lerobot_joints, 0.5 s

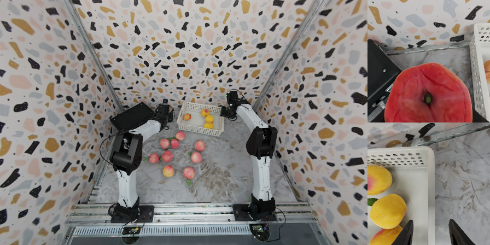R joints 6 138 130 -53 4 19, 582 -255 115, 49 -2 -87, -22 -97 -10, 47. L joints -18 119 87 -4 -17 -3, 566 180 137, 83 4 -55, -2 -99 -11, 67. Camera -57 65 790, 64 -2 -77, -1 -100 2
{"right_j1.pos": 6.3, "right_j2.pos": 137.8, "right_j3.pos": 129.6, "right_j4.pos": -52.8, "right_j5.pos": 3.7, "right_j6.pos": 19.0, "right_grip.pos": 50, "left_j1.pos": -17.9, "left_j2.pos": 119.1, "left_j3.pos": 87.1, "left_j4.pos": -3.9, "left_j5.pos": -16.9, "left_j6.pos": -3.4, "left_grip.pos": 71}

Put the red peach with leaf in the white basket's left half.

{"right_j1.pos": 6.3, "right_j2.pos": 137.8, "right_j3.pos": 129.6, "right_j4.pos": -52.8, "right_j5.pos": 3.7, "right_j6.pos": 19.0, "right_grip.pos": 48, "left_j1.pos": -22.0, "left_j2.pos": 124.3, "left_j3.pos": 99.6, "left_j4.pos": -6.2, "left_j5.pos": -8.1, "left_j6.pos": 12.6, "left_grip.pos": 50}
